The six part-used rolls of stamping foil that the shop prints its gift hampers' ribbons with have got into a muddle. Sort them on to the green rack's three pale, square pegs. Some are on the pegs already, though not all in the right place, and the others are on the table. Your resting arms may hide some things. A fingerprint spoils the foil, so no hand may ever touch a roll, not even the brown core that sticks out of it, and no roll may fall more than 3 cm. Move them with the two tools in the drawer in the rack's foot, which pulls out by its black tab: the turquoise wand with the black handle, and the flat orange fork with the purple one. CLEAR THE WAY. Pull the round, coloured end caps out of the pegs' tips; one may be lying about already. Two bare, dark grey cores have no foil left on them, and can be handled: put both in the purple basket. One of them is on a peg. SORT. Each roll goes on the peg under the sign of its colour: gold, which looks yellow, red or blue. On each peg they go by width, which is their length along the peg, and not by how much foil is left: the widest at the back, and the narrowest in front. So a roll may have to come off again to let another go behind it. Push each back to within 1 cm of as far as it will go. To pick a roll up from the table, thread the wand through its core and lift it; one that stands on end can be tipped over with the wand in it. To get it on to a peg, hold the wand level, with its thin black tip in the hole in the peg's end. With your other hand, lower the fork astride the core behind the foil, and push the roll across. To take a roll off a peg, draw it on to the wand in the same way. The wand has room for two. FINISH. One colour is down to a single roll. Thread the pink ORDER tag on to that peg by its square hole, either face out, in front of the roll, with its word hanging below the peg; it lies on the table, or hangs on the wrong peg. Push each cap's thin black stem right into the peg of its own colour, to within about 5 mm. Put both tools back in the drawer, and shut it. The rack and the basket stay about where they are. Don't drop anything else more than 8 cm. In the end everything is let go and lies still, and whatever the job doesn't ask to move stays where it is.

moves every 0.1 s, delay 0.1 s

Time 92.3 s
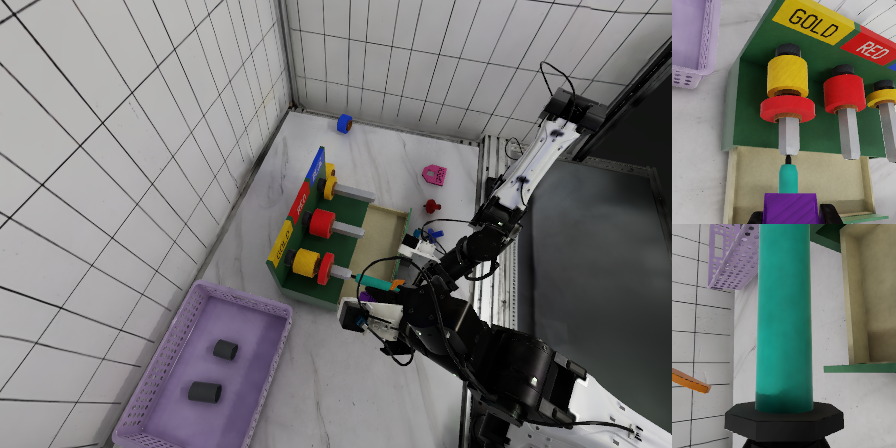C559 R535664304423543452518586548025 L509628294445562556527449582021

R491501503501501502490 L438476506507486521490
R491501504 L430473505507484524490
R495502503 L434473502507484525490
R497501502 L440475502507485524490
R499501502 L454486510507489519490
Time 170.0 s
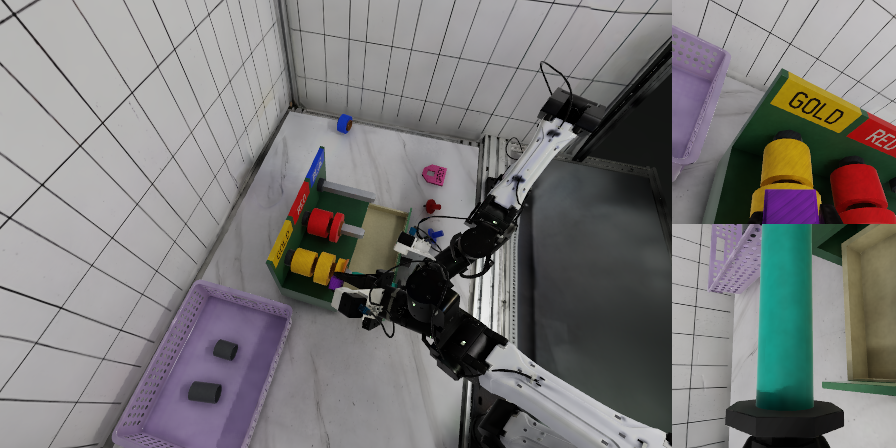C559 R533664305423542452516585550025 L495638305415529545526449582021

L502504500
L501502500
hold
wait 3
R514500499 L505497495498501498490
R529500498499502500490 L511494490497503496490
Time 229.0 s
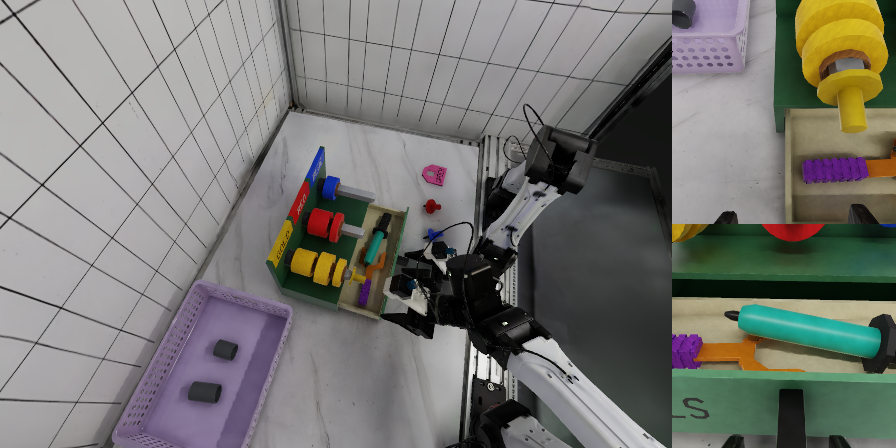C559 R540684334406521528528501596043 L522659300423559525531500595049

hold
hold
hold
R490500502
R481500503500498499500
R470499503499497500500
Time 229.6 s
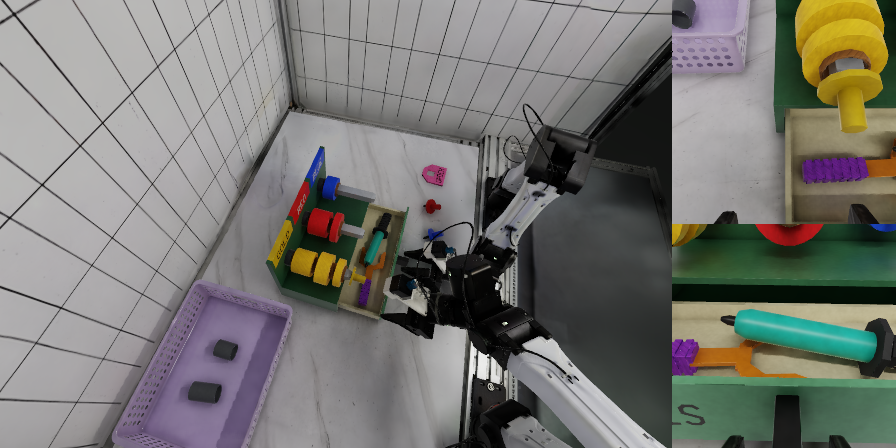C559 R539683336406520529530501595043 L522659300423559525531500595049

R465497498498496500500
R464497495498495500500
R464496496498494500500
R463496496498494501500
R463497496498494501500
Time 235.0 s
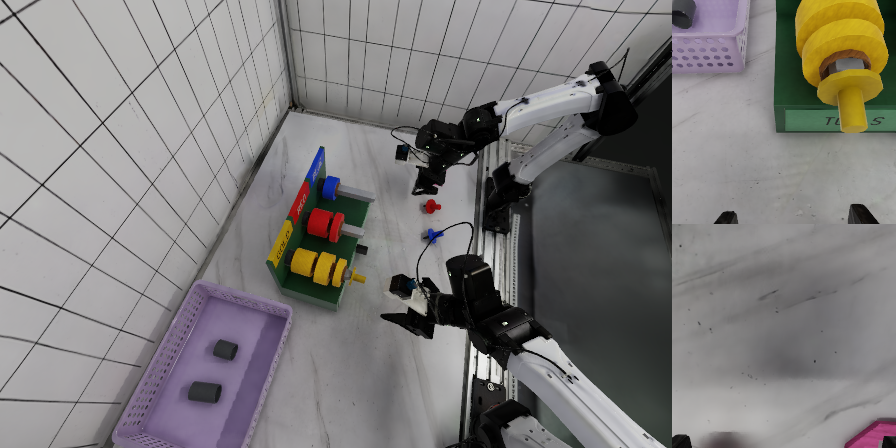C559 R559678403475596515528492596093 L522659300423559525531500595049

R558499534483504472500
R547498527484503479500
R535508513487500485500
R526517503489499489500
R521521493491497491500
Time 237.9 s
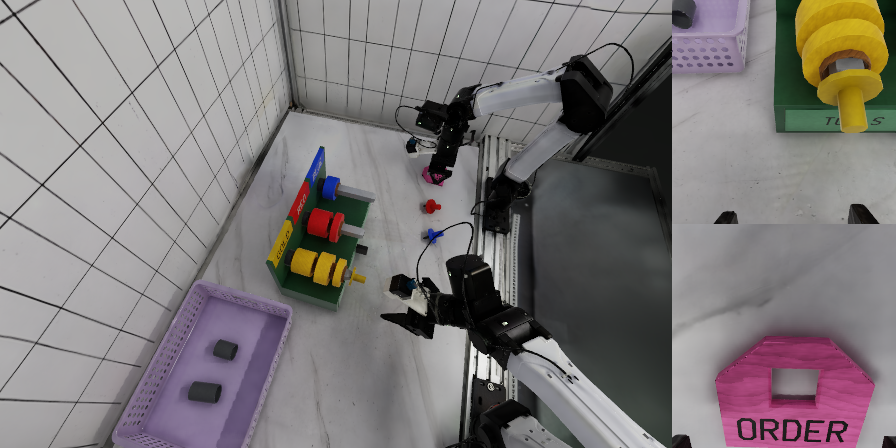C559 R577691414503600498534501594093 L522659300423559525531500595049

R496517503501501501500
R497512504
R497507506
R496503506
R497502505
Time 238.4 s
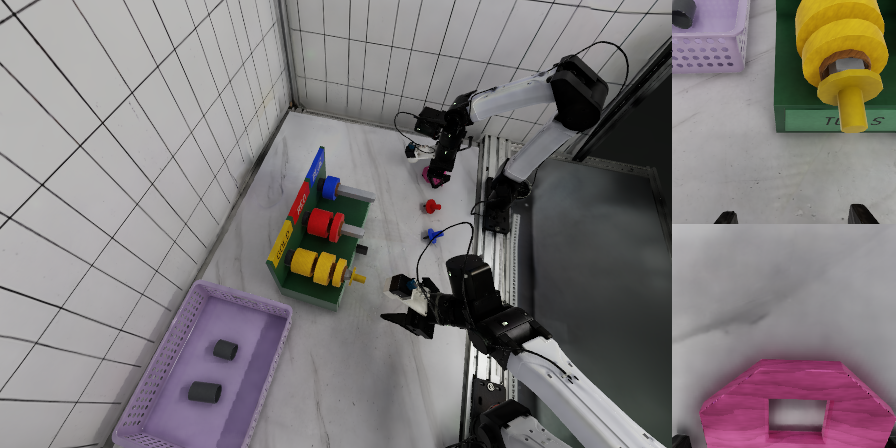C559 R577695414503600498534501594093 L522659300423559525531500595049

R497502504
R497502504
R497502504
R497502504
R498502503
R498501502
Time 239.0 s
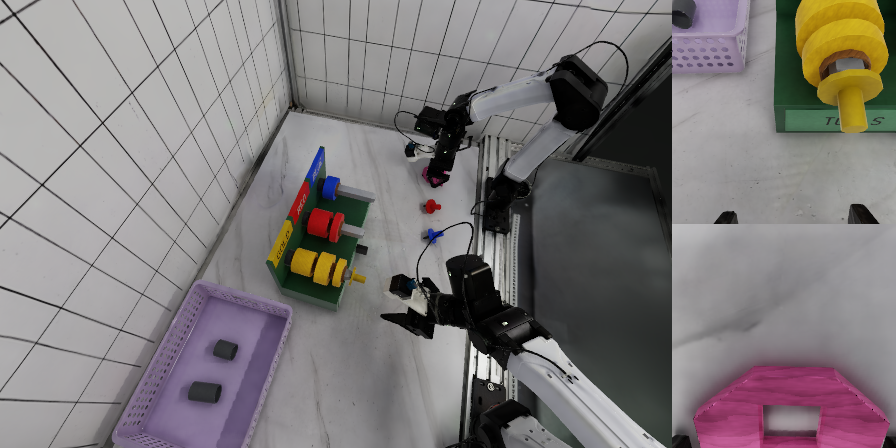C559 R577695415502600498535501594093 L522659300423559525531500595049

R499501501
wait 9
R499501501500501499460
R499501501500501499460
R500501500500501499460
R501501500500501500460
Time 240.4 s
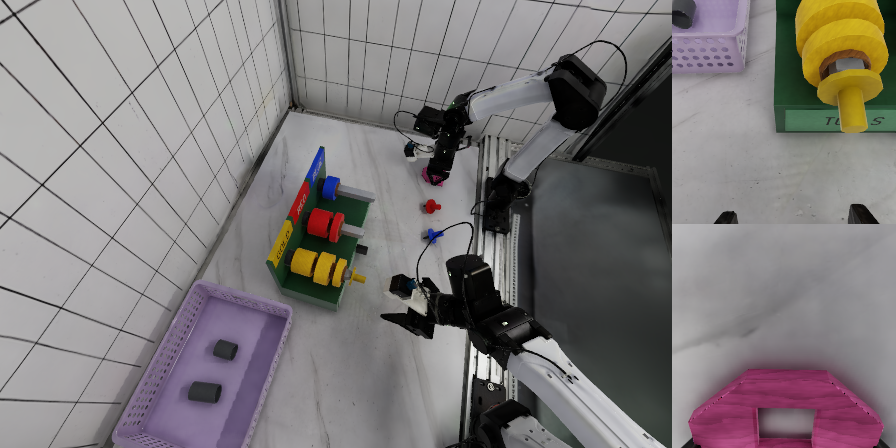C559 R577695415502600498535501594075 L522659300423559525531500595049

R501501500500501500460
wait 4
R500484500501501501490
R499467501502502502490
R489460502506502507490
R480457501510502511490
R472468492516500518490
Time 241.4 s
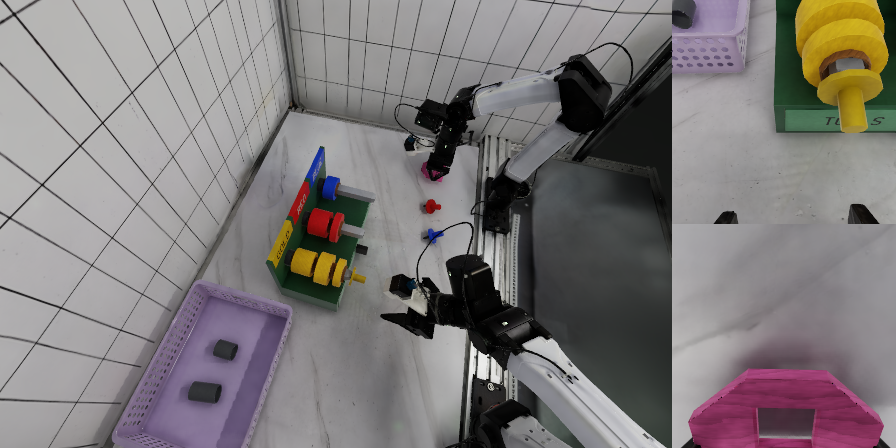C559 R574689416498600501536500593075 L522659300423559525531500595049

R466478485519499522490
R457478476522498532490
R448475473522499540490
R442467470520499547490
R438461470517501552490
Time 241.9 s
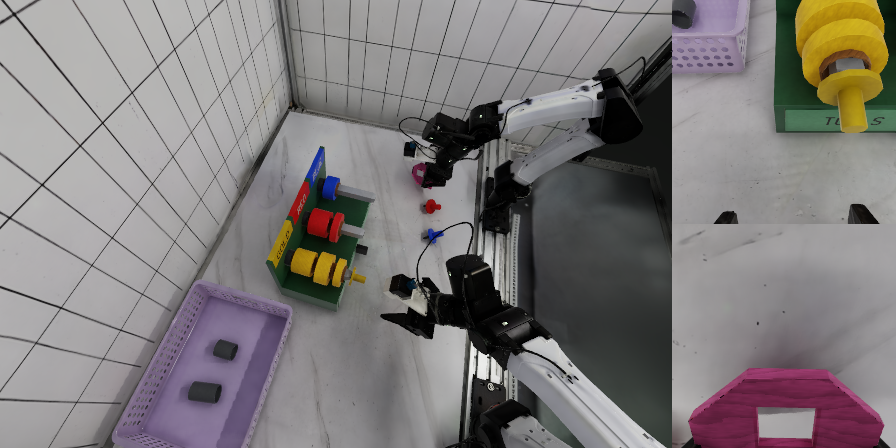C559 R562683404467592520526489596075 L522659300423559525531500595049

R439459468513503553490
R441457466510504554490
R447451463505506555490
R452444461501507557490
R459441461498507554490
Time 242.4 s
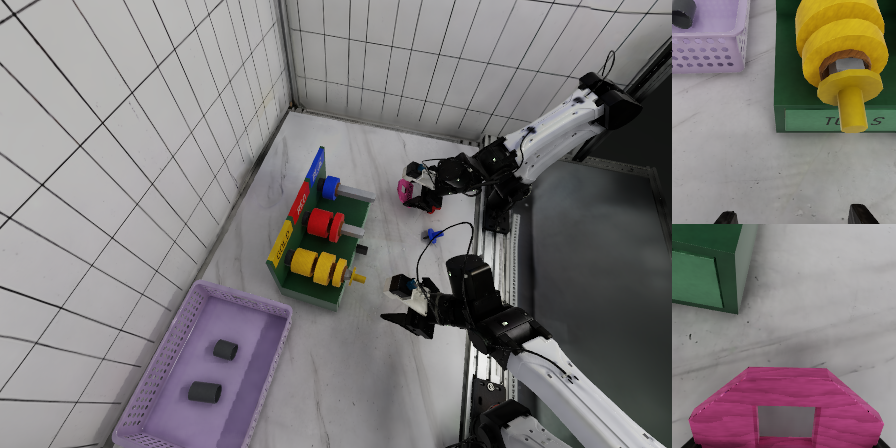C559 R544679384422557526521484596075 L522659300423559525531500595049

R465440462496507551490
R468444462493507545490
R471449462491506539490
R472456477491505531490
R471459489490505525490
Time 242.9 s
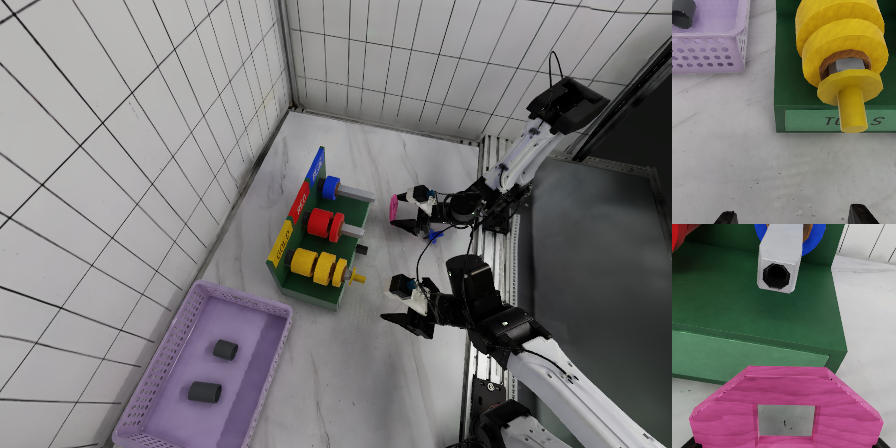C559 R533675368407525526523488597075 L522659300423559525531500595049

R473463500491505519490
R476471506493504514490
R480476506495503510490
R482480503496501508490
R487481499496500507490
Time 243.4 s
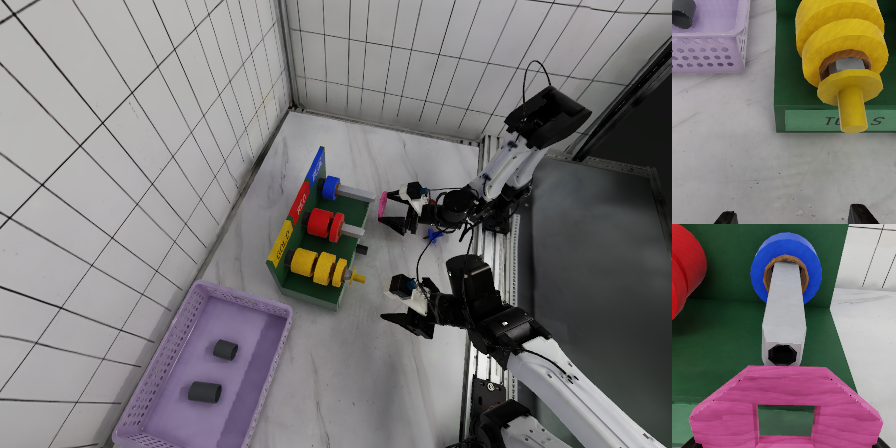C559 R526671370406517529529495596075 L522659300423559525531500595049

R491483497496500507490
R494484496496500507490
R494484496496500507490
R494483496496500507490
R494483497496500507490
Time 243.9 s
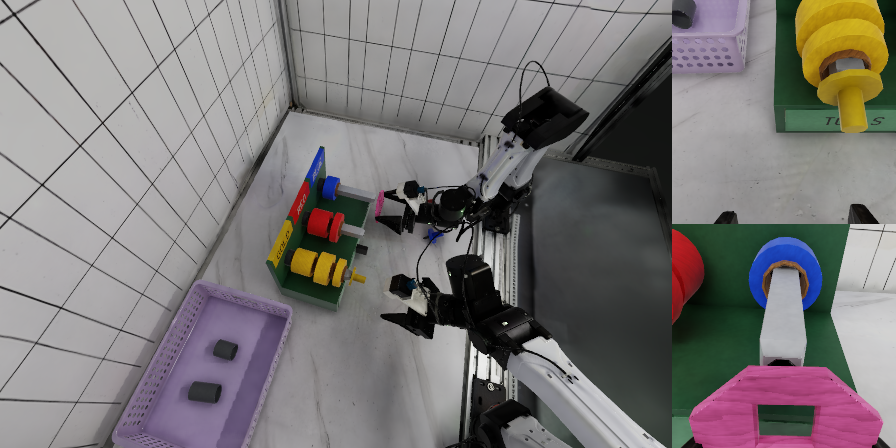C559 R525670370406516529529496596075 L522659300423559525531500595049

R496485497497500506490
R498490498498500504490
R499493499
R499496500
R500497500
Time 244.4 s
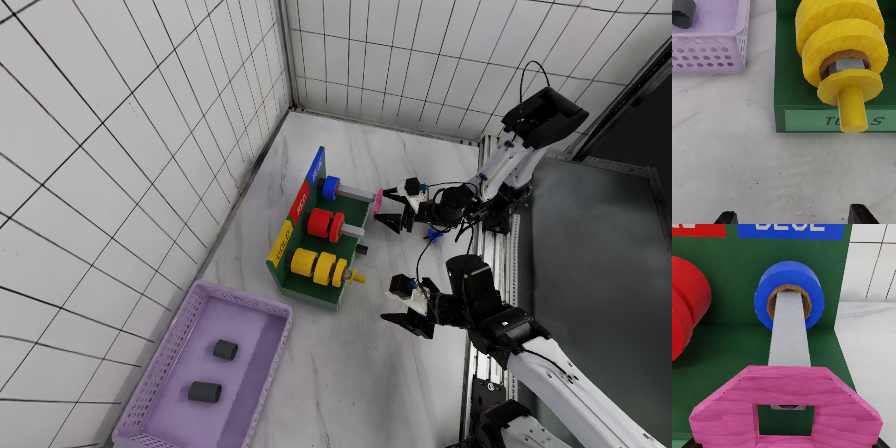C559 R523667369405512529529500596075 L522659300423559525531500595049

R500498500
hold
hold
hold
hold
hold
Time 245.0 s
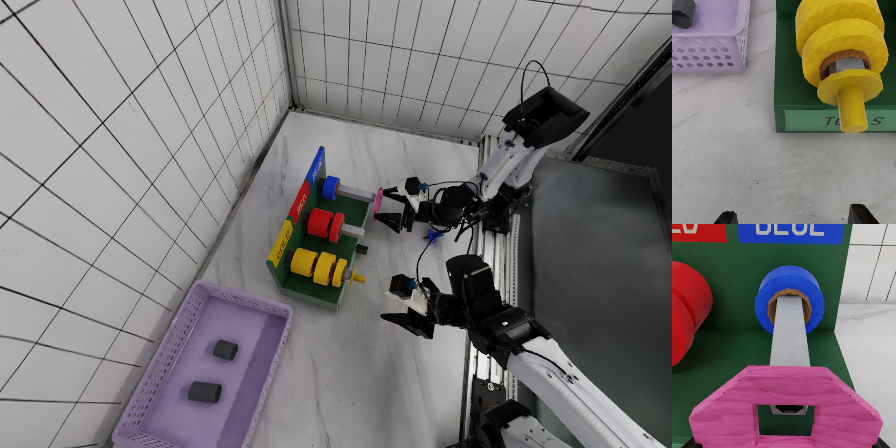C559 R523666369405511529529500596075 L522659300423559525531500595049

hold
R498501501
R497502502
R495503503500501499490
R495504504
R496505503
R498507502
R499508500501500497490
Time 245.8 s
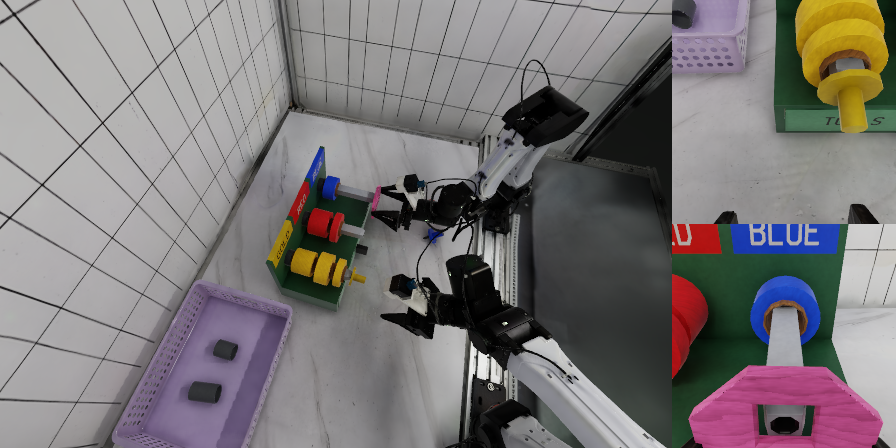C559 R522665370405510530530502595075 L522659300423559525531500595049

R499508500501500497490
R499508500501500497490
R500509500501500497490
R500509500501500497490
R500508500501500497490
R500508500501500497490
R500508500501500497490
R500508500501500497490
R500506501
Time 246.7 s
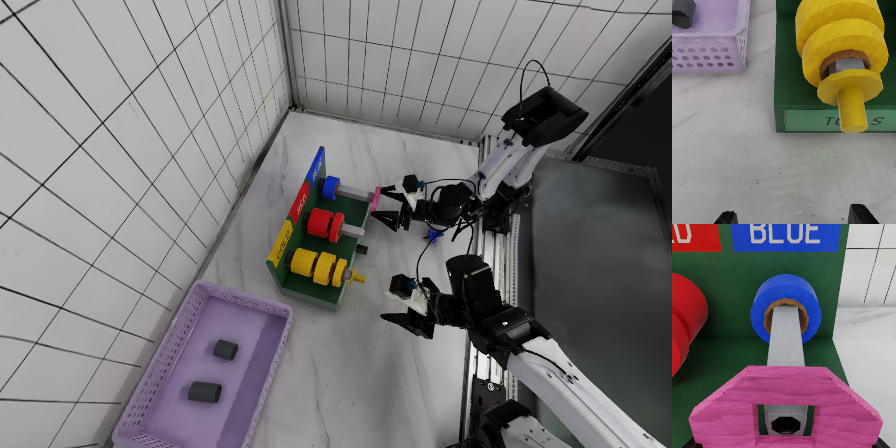C559 R522667370405513530530499595075 L522659300423559525531500595049

hold
R501498501
R501498501
R501498501
R501498501
R501498501
R501498501
R501498501
R501498501
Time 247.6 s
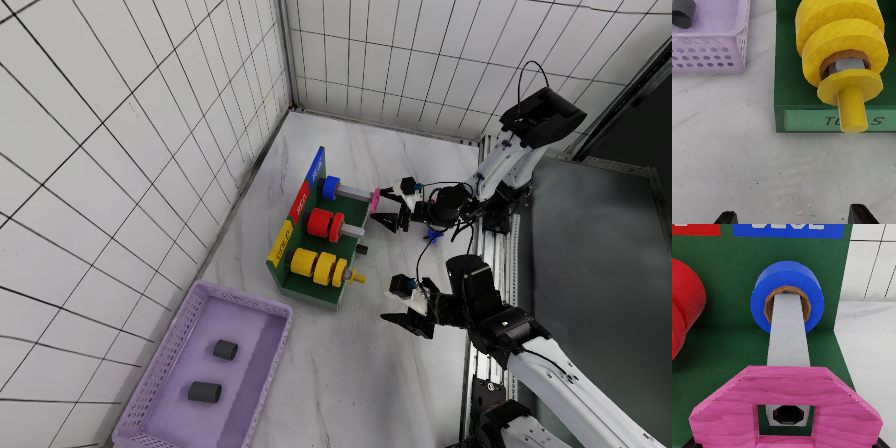C559 R521667370405513530530500595075 L522659300423559525531500595049

R501498501
R501498500
R501498500
R500498500
R500498500
R496495499499499503490
R493491498499499504490
R488491500499498505490
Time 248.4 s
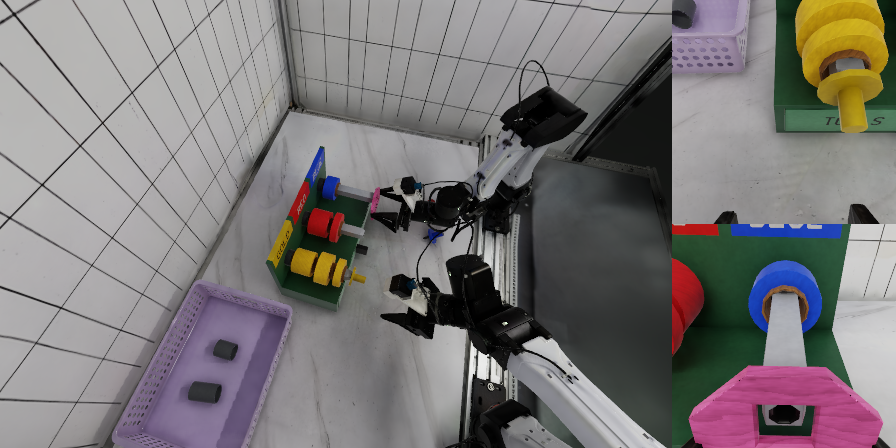C559 R522667371405513530530500595075 L522659300423559525531500595049

R485493500500498506490
R482495501501498506490
R481496502502500505490
R483497503502500505490
R485499503502500504490
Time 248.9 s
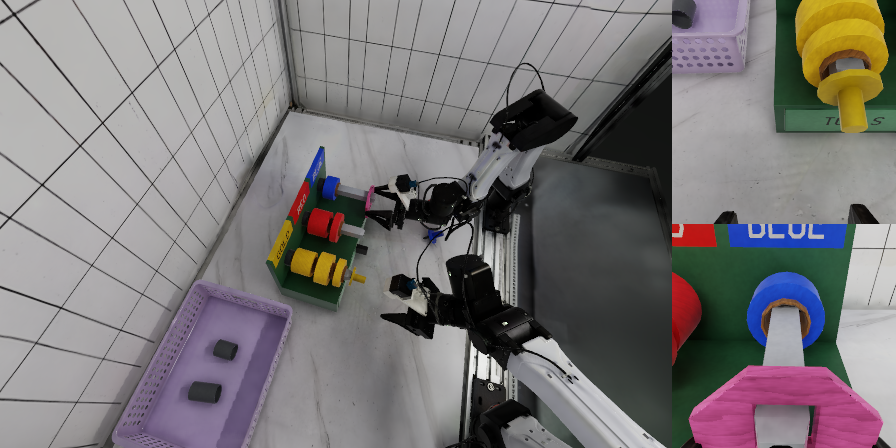C559 R517667372405509529529501596076 L522659300423559525531500595049

R489500501501500503490
R492500500
R494499499
R495500499
R495500499
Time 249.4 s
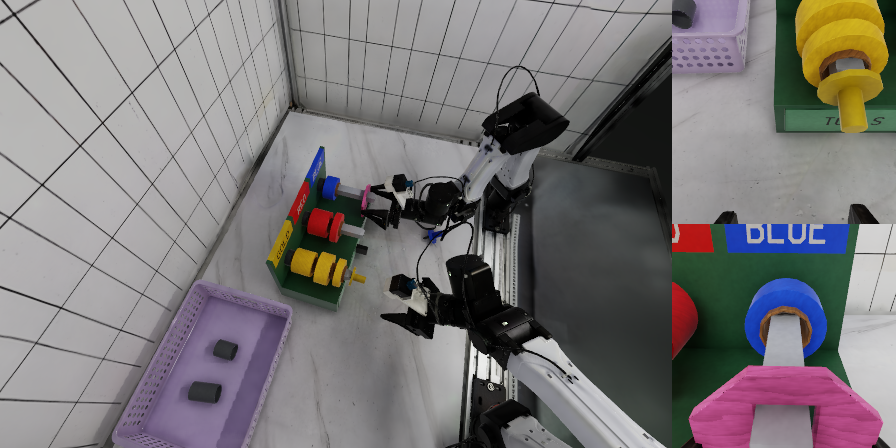C559 R515667373404508529529501596075 L522659300423559525531500595049

R495500499
R496500499
hold
hold
hold
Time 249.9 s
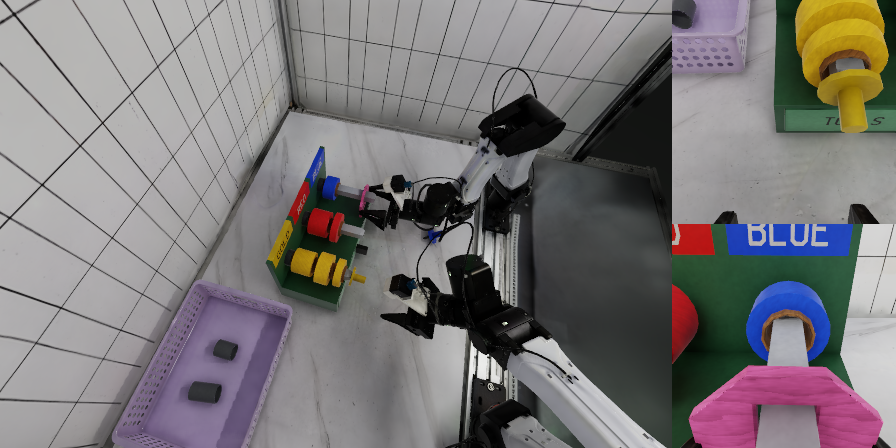C559 R514667372404506529529501596076 L522659300423559525531500595049

hold
R500500500501500499518
R500500500500500499518
R500500500500500499517
hold
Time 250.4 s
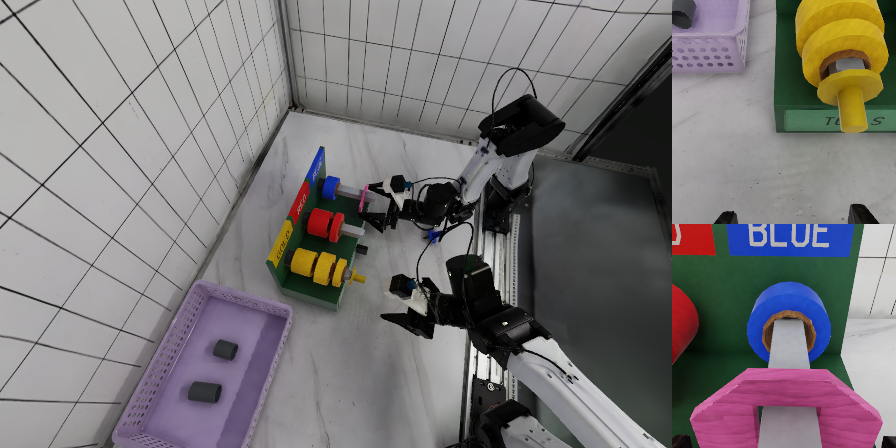C559 R514667372404506529529501596092 L522659300423559525531500595049

hold
hold
R516499497499501500500
R531498493498502500500
R542512490500500492500
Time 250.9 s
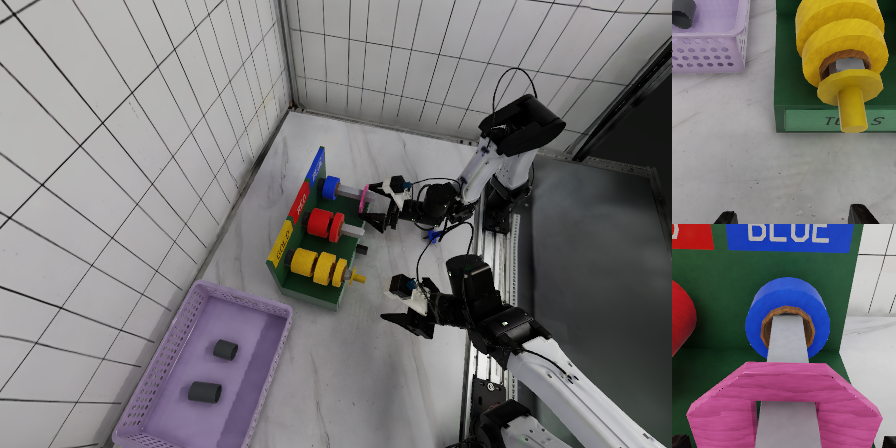C559 R517667372405508529529499596093 L522659300423559525531500595049

R545527488503498484500
R540533492503495477492
R538534494503493472492
R536526494500492470487
R536524491499490468492
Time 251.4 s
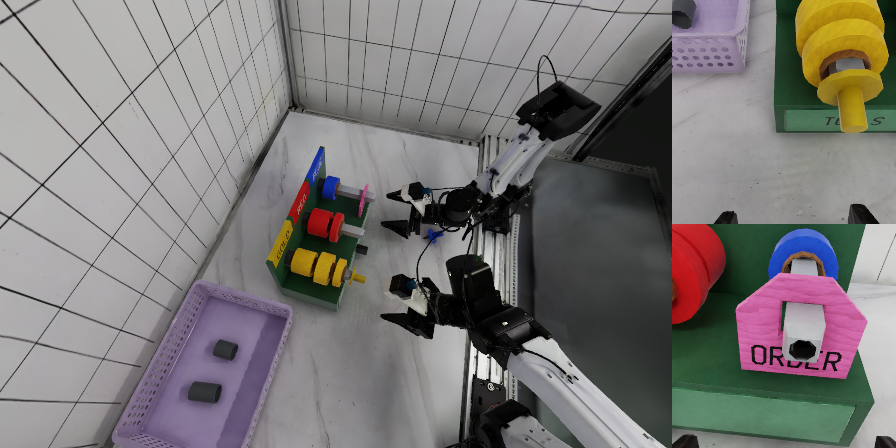C559 R530670367406525522521496598082 L522659300423559525531500595049

R541528490499490462487
R546531491499490458491
R554531494498491454487
R560531498498492450491
R565530501498495446488
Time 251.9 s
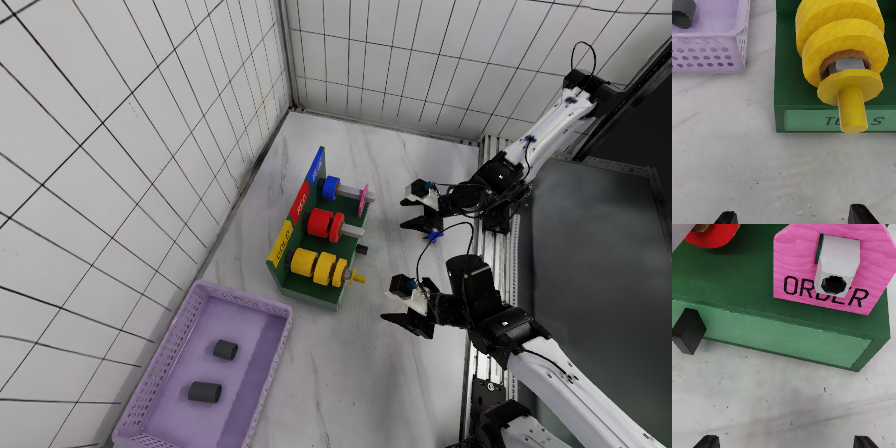C559 R542671362421561508508497600061 L522659300423559525531500595049

R567528503498498443492
R567522502498500444495
R566517500498501446500
R556512497497501454500
R546508495496501461500
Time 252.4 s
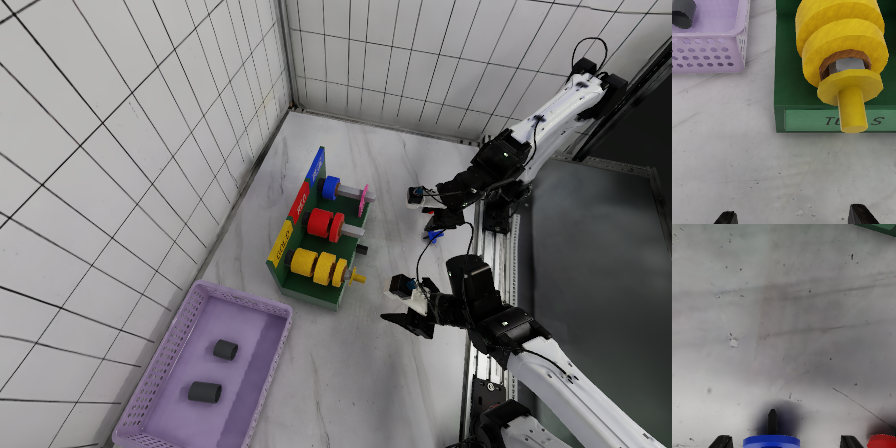C559 R558674359467594501504500600053 L522659300423559525531500595049

R535516497498501471500
R528523498499501479500
R524525501500501485500
R520525504501501489500
R513518503501500493500
